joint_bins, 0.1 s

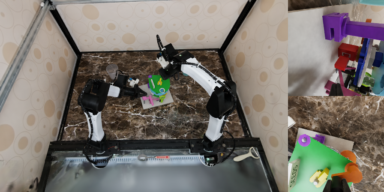R joints 32 109 101 -60 1 3, 384 -73 179, 33 19 -93, 48 -88 -1, 15. L joints -17 115 52 12 57 -45, 332 46 46, 6 -90 -43, 6 -43 90, 0. Camera -150 43 923, 47 1 -88, -2 -100 -2

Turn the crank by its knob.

127 132 134 126 128 127 25 128 128 128 128 128 128 0
